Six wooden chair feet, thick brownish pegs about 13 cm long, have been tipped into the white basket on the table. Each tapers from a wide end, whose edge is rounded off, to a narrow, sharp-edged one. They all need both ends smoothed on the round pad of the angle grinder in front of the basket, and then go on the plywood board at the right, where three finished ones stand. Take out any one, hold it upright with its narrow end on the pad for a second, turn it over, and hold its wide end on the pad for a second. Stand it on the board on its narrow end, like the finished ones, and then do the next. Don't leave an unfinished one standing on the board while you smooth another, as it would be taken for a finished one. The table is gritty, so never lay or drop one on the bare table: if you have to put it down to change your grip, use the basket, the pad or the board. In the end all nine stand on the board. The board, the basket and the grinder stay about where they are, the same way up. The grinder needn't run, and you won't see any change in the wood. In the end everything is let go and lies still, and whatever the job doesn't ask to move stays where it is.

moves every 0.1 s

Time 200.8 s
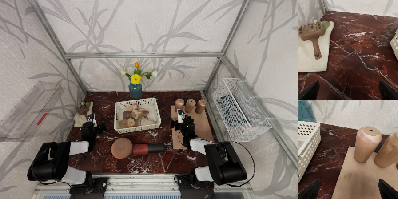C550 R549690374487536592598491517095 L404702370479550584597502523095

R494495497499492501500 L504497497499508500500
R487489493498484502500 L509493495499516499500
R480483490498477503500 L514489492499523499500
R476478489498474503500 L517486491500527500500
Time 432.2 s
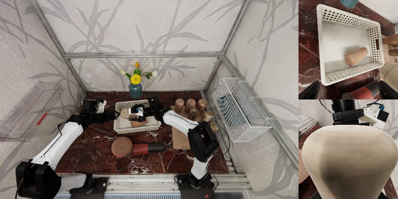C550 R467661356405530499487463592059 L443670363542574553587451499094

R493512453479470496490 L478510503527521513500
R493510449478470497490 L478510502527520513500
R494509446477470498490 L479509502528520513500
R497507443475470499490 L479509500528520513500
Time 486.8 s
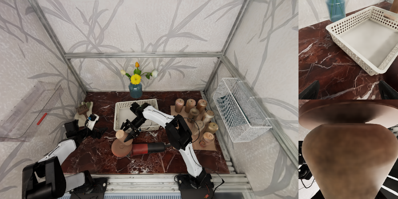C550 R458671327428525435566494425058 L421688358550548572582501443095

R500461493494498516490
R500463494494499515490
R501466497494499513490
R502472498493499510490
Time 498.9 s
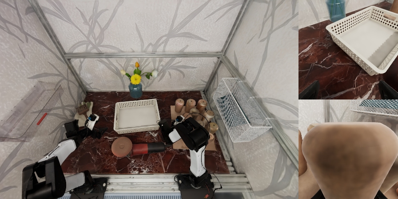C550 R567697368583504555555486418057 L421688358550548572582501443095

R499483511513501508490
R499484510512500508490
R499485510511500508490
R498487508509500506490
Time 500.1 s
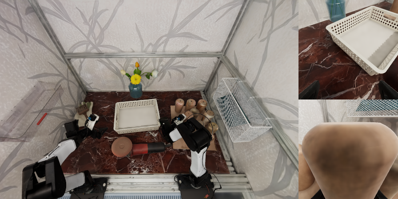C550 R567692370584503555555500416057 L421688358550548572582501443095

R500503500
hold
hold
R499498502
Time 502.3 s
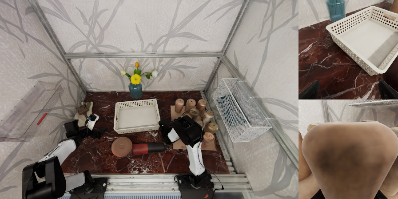C550 R566702371583504555555500417057 L421688358550548572582501443095

R501513498
R501512497
R501510497498500498490
R502510497497500498490
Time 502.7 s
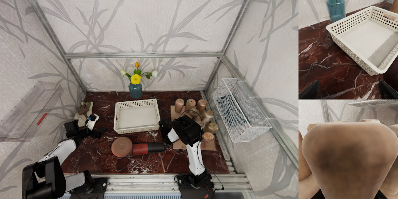C550 R566702371583504555555502417057 L421688358550548572582501443095

R502510497497500498490
R502511496496500497490
R502510496496500497490
R502506496497500498490
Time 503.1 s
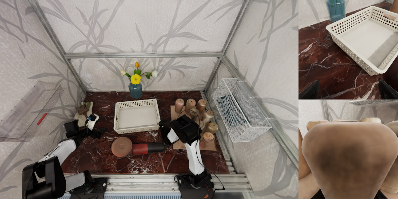C550 R566704371583503555555502417057 L421688358550548572582501443095

R502504496497500498490
R502504497497500498490
R502504497497500498490
R501504497497500499490
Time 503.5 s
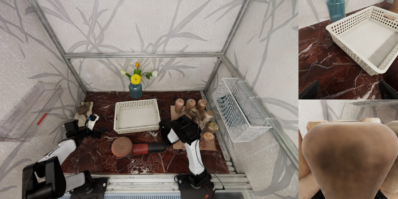C550 R566704371583503555555502417057 L421688358550548572582501443095

R501504497497500499490
R501503498497500499490
R501503498497499499490
R501503498497499499490
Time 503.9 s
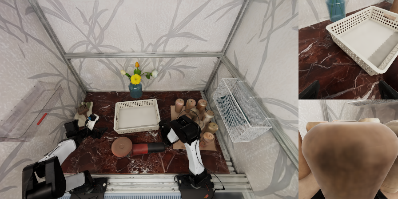C550 R566704371584503555554502416057 L421688358550548572582501443095

R501503498497499499490
R501503498497499499490
R501503499497499499490
R500502499497499499490
R500502500497499499490
R500502500
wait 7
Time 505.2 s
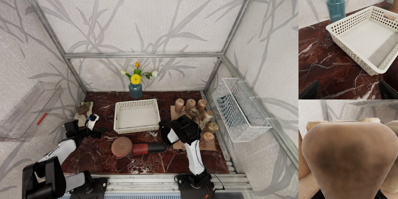C550 R566704371584503555555502416057 L421688358550548572582501443095

R500501500498500499532
R500500500498500499532
R500500500499500500527
R496493508506500504500
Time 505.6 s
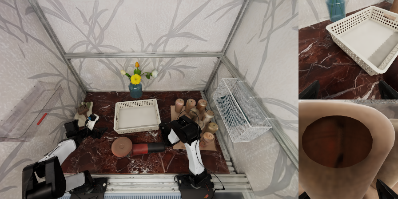C550 R568706368584504555555493417088 L421688358550548572582501443095

R490477505507497504500
R485460502506495504500
R474446496507490505500
R464437494510488506500
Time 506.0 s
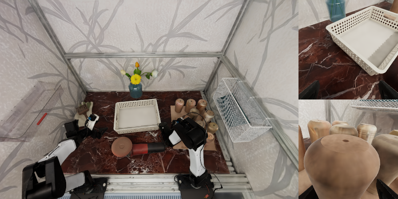C550 R565698366580505559559489420088 L421688358550548572582501443095

R456437489510484506500
R454442484508483506500
R458452488505482507506
R462461494504482509506
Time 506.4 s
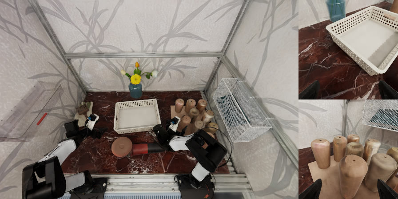C550 R551682360566505575575491434092 L421688358550548572582501443095

R465469500502482511500
R463472502501481512500
R460470503500481513500
R457467503501481514500
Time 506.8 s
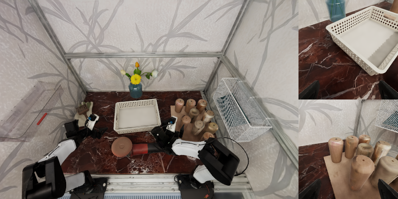C550 R543678358552513584585489449093 L421688358550548572582501443095

R456464504501481515500
R455462504501481516500
R465467504503486515500
R475472506505492513500
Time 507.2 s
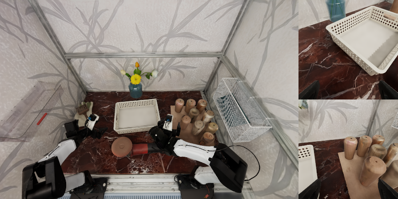C550 R534674357537521590593490464093 L421688358550548572582501443095

R483477506506496512500
R485477507507498512500
R485475507508498513500
R485474507509499513500
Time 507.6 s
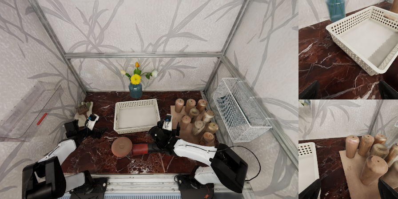C550 R533673357535522591593490466093 L421688358550548572582501443095

R487476506509499512500
R492481505508500510500
R496489503506500508500
R498494502503500505500
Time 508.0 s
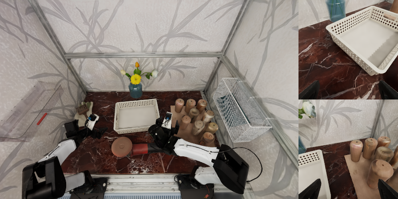C550 R530668358533519592594500467093 L421688358550548572582501443095

R499497501
hold
hold
hold
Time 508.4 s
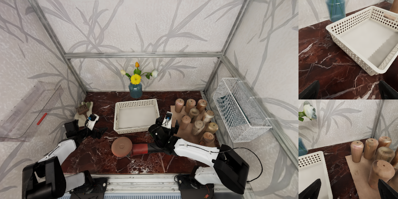C550 R530667358533519593594502467093 L421688358550548572582501443095

hold
hold
hold
hold
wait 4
